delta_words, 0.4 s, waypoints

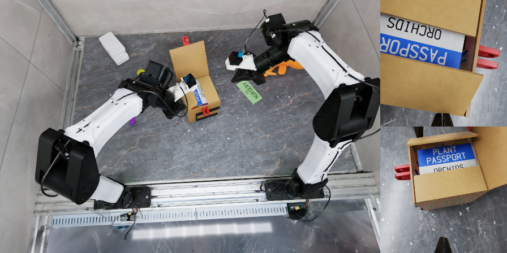R 146 628 395, -67 74 -11, -16 0 99, 0. L -37 680 318, 53 83 16, 50 -16 -85, 0. Camera 804, -1 94 34, 100 2 0

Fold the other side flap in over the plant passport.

R tipaway 0 L right 6 up 34 away 7 tipaway 6 tipright 3
